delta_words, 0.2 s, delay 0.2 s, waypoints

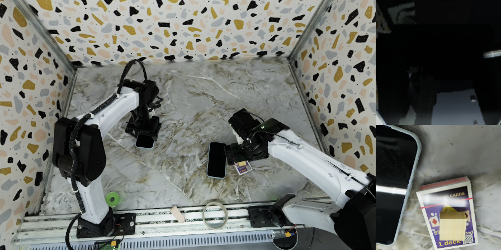R 191 697 218, -2 100 5, 98 1 19, 92. L -175 707 305, -3 97 -23, 99 -1 -17, 74. Camera 775, -1 89 45, 100 1 0

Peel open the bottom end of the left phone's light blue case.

R left 58 up 30 away 5 tipaway 12 ccw 8 tipleft 6 open 1 L right 54 up 5 away 13 tipnear 4 ccw 19 tipright 1 close 40
